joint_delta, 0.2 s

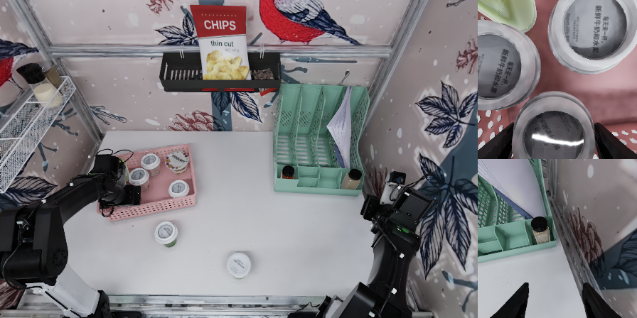R joints -39 65 43 -15 -16 -12, 301 -478 187, 77 -24 -59, -30 -95 0, 54. L joints 4 97 60 -32 0 -2, 370 328 65, 35 3 -94, 10 -99 0, 79. Camera -110 -65 877, 64 0 -77, 1 -100 0

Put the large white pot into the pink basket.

R500500500500500500501 L500493513472499500499
